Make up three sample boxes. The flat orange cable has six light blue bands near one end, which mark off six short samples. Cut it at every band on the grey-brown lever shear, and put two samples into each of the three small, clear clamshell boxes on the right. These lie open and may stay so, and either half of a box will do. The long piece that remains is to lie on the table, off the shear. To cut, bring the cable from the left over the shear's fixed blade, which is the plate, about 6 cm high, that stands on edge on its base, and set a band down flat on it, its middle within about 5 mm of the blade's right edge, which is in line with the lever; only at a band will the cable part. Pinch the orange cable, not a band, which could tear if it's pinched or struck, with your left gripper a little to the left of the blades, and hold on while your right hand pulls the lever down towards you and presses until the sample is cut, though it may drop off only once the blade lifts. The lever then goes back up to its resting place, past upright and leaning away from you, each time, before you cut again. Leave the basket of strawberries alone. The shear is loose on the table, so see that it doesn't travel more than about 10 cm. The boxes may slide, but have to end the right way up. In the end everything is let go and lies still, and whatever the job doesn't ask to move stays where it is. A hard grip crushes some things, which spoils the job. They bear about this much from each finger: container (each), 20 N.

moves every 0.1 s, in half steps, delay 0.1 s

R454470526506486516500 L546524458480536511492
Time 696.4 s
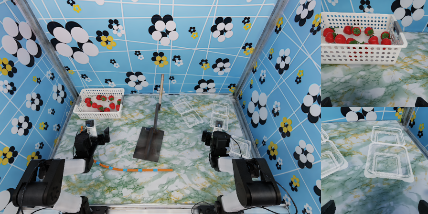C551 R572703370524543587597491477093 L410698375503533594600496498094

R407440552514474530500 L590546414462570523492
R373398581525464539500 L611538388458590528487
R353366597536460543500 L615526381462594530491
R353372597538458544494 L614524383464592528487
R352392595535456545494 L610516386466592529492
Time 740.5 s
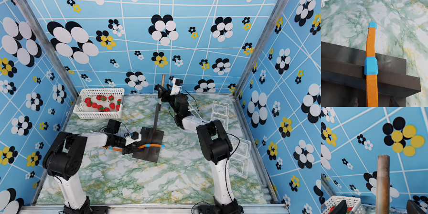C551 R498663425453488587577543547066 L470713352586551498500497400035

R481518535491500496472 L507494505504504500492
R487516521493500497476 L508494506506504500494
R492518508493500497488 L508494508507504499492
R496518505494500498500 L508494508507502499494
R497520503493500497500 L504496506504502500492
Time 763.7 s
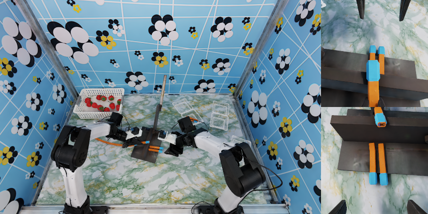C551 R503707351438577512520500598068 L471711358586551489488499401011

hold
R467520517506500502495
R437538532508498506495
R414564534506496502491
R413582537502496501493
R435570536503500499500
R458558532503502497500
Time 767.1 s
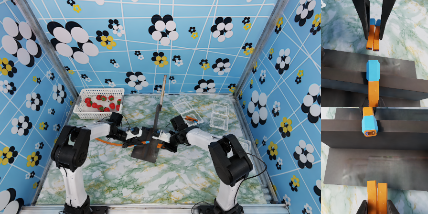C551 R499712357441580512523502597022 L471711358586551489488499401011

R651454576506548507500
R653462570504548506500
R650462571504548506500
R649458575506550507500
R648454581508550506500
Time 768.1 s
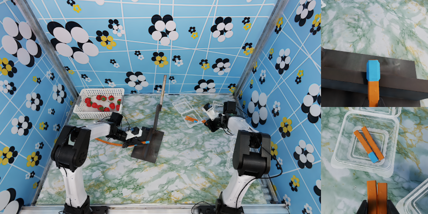C551 R570707391468580551585500553022 L471711358586551489488499401011

R609512565509516504500
R575518544507506505500
R548510531507502505500
R519482523511496505500
R503462523516494504500
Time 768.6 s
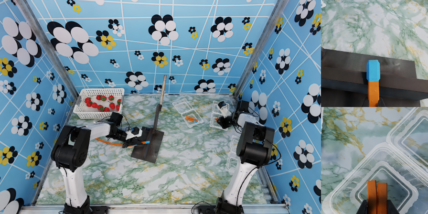C551 R588716397474581552591502542022 L471711358586551489488499401011

R496458520516492504500
R495460517514494504500
R495460517514494504500
R495460517514494504500
R496464516514494504500
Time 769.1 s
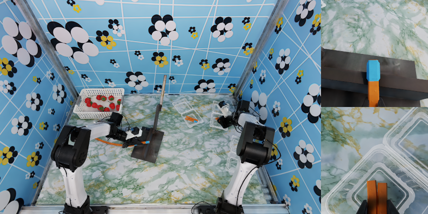C551 R587715398474581553590501543022 L471711358586551489488499401011

R495470511512496503500
R497476507508498501500
R500478504506498500500
R501482503
R501484503
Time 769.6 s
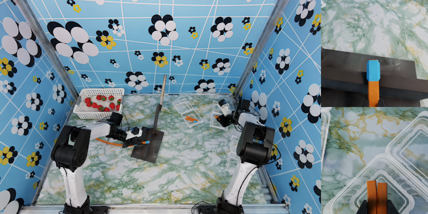C551 R586712399470578556589501546022 L471711358586551489488499401011

R502490501
R502496501
R503502499
R503504499
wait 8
R504512512 L492474503499502502500
R505522524 L485446505500504504500
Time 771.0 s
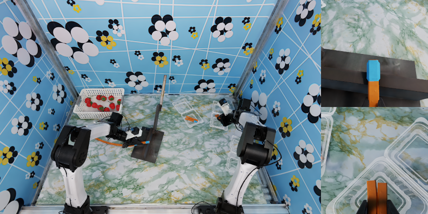C551 R586710400470577557589500546022 L471711357586551489488499401011

R506546522 L491430507501504507500
R502578512 L499424502503504508500
R497590497491498501500 L526446494503502514500
R495584491490500502500 L548468490503500519500
R494564489491500501500 L582498486503500523500
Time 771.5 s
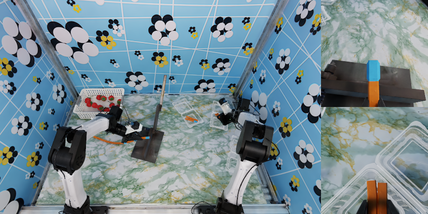C551 R588715404471576559589498546022 L475700357584553486484499401011

R494548489493500501500 L601516492503496523500
R494542489493500501518 L579526509508492518500
R493542486490500502518 L553534524508488512500
R492544484490500502511 L518530534507486509500
R492544482490500502500 L504528532505488509500
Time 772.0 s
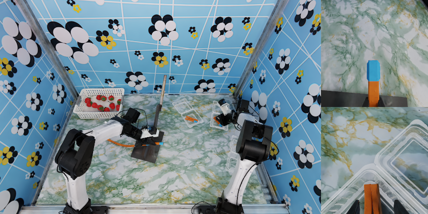C551 R588715405471575560589497546038 L490702352579559483481498402011

R491510479487502505500 L496526524503490508500
R491466481486502507500 L496526520503492508500
R475412507504506512500 L495526517503494508500
R461366531521512517500 L496526516501494507500
R418338546539516531507 L495524513501496507526
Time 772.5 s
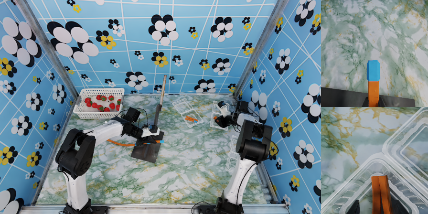C551 R587717402470577555590503544038 L490702355579560487484499401011

R374326552553516544507 L494520508500496506526
R343342543555514551509 L477498508500498500535
R339354539555516555505 L462470508499498491520
R346354538554518557508 L414468510499498482510
R355346537558520559505 L368470510498500473500
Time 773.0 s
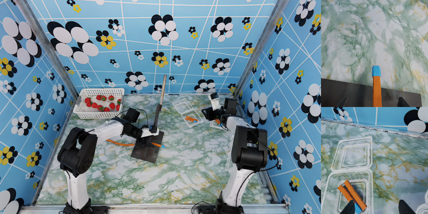C551 R561698407459554573591515539050 L487706357577562489488498401055

R361338537559522557508 L362482503499502471500
R364334535561524558506 L383488495503508471500
R367338529559526557508 L453504478504514476500
R369346523557524556505 L506522466500516480500
R381376520548522552507 L541522465497512486500
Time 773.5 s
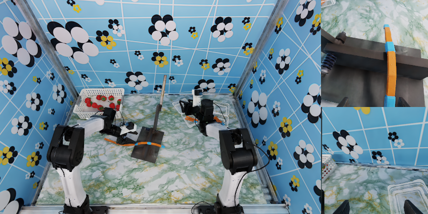C551 R524677411452515587585534541063 L463710362583556493492499400055

R392406520537518546505 L550512473499508487500
R424428521527514533500 L540494486501506487500
R447434517522510524500 L524486495501502487500
R481438514519510517500 L512484496498502488500
R499448513514508512500 L508486492496502490500
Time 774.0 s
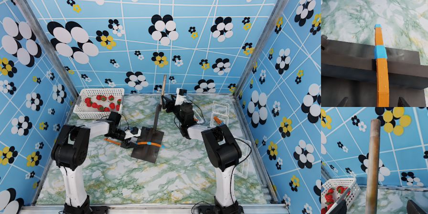C551 R505672412453498588580542543067 L468713360583555491489501401055

R508458512511508509500 L506486490494502489500
R507464509510506508500 L509486489494502489500
R507464509510506508500 L506488490495502491500
R507464509510506508500 L503492493496502494500
R506470507508506506500 L502496494
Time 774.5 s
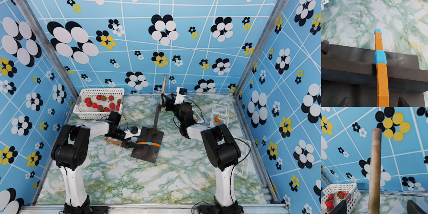C551 R505670413455495589580543543067 L469712359585552490488500401055

R503480503505504504500 L500498496
R501492503
hold
hold
hold
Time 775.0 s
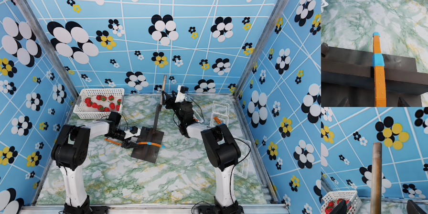C551 R506666414458491590580543542067 L469711359586550489488499401055

R496502498
R498502499
R498502499
hold
hold
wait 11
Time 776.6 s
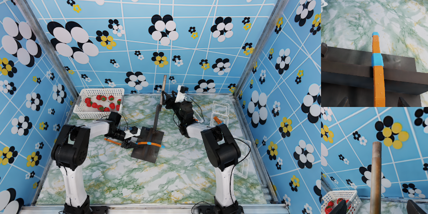C551 R506667414458491590580543542067 L469711358586550489488499401055

R492504520498502499500 L510498496500504500485
R485508541495504496500 L520494489500508500485
R472506562495504496500 L522494488500510500488
R469514569493502497500 L522492490502510501495
R473514565494502498492 L514492497502506501492
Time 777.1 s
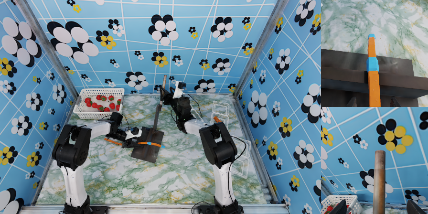C551 R502664420458490590580543542067 L471711357585550486485499401038

R478514558494502498492 L507492499502504501494
R486514538496504498471 L506494502502502501492
R493510523498502499476 L506494502502502501494
R498512510498502499488 L506494502502502501492
R500512506 L506494502503502499494
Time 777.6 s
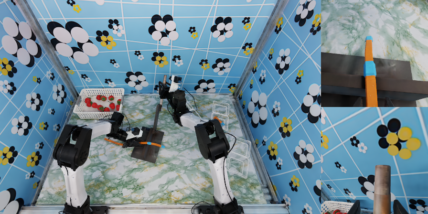C551 R498663429457490590579543543037 L472711356585550485483498401024

R502512505 L506496502502502501492
R502512505 L502498501500500500494
R500512504 L502500501500500500490
R501506503 L500502500500500500492
hold
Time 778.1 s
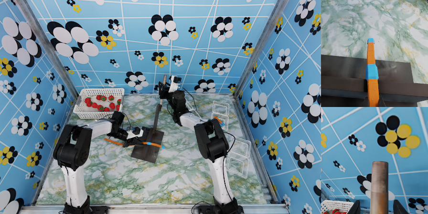C551 R498665430458491590580543542037 L472710357585551484482499402011

hold
L495500502
L492498503
L485502505
L478506506
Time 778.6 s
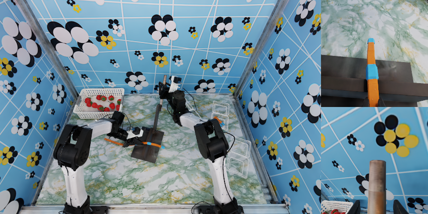C551 R498665430458491590580543541037 L472710356585551484482500402011

L483506504
L483506504
L488504502
L488504502
L488504502
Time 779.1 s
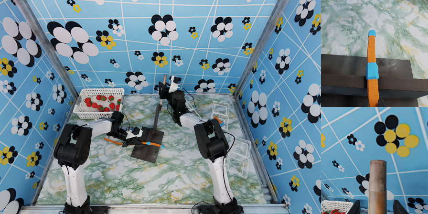C551 R498665430458491590580543541037 L471710357585551484481501402011

L491504501
L491502501
L496502500
hold
hold
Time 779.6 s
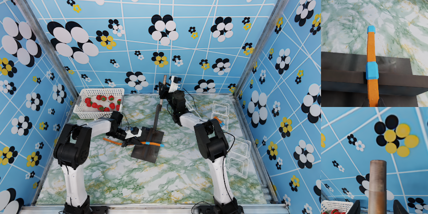C551 R498665430458491590580543541037 L470711357585550484481500402011

hold
hold
hold
hold
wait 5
R500498500501500498472 L501496503
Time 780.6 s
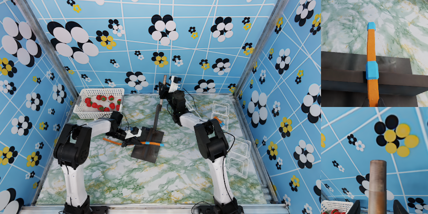C551 R498665430458491590580543541037 L470711357585550484482499402011

R500498500501500498472 L500490504
R482434480522492500486 L500490506
R465370459544484503493 L498492506
R445328425561474499493 L500492504
R425284393576466495493 L500492504
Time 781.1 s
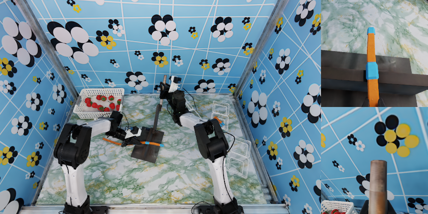C551 R498665430458491590580543541017 L470711357585550483482498402011

R423284377579462487490 L503492503
R421284363580460479490 L503492503
R416290342582458469490 L502492505
R415304328580454459490 L503492503
R413338314574452446490 L503494503
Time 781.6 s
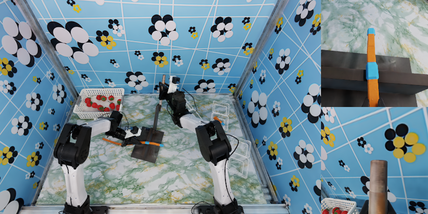C551 R496658423456488589582535545017 L470710358585551483482498402011

R413378308565450436490 L502496501
R412428301556450423490 L502496501
R414480300548452412490 L502496501
R419506299555450410490 L502496501
R422530301561448411490 L502496501
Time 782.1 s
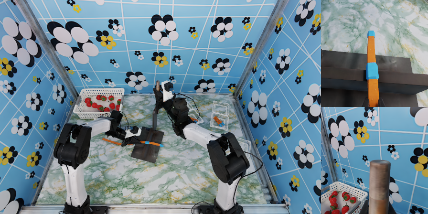C551 R489645397444486581582504557017 L470710358585551484482498402011

R426562307564448408490 L502496501
R430588313566452404490 L502496501
R433612318569456401490 L502496501
R437630324571458397490 L502496501
R443648335577462398490 L500496500
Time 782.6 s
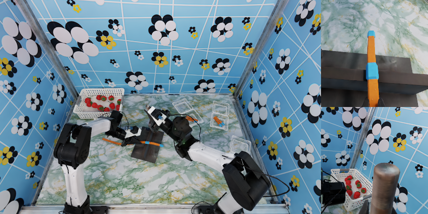C551 R479645364424485563563458566018 L470710358585551484482498402011

R447660346579464399490 L499496502
R455674364578468400490 L500496500
R466684380576472400490 L502496501
R480680407571480406490 L502496501
R491672433564488414490
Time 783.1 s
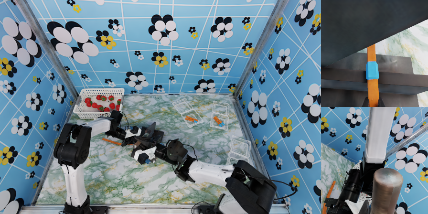C551 R467661334409498541525418551018 L470710358585551484482499402011

R512720429542480405490
R532762418520472396490
R553744431504478406490
R569742433491480407490
R571734434492480410490
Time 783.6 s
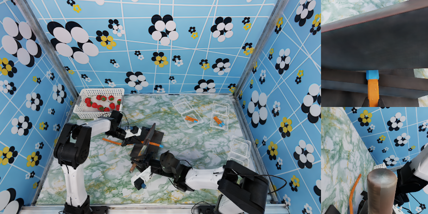C551 R462679321406516530496407538016 L470710358585551484482499402011

R570732436491480412490
R572732437491480412490
R572732437491480412490
R572732437491480412490
R572732437491480412490
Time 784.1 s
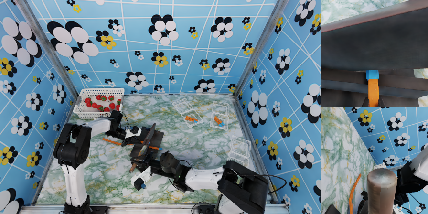C551 R462679321406516530496407538016 L470710358585551484482498402011

R572730437491480412490
R572730437491480412490
R557618463489486454490
R544506488488490497490
R529404514486498538490
R509300536485504578490
R517268579460516596490
R536238617435524609490 L496504500
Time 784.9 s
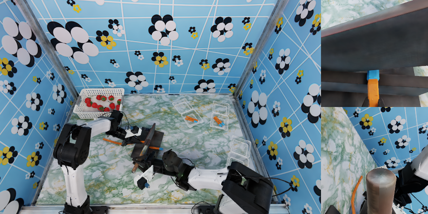C551 R464676322405515527498409542016 L470709358585551484481500402011

R559244650425534614490 L496506498
R577270669421542608490 L497506497
R588322684415548599490 L500506496
R591368698413550589490 L500506496
R591430709408556581490 L500506496
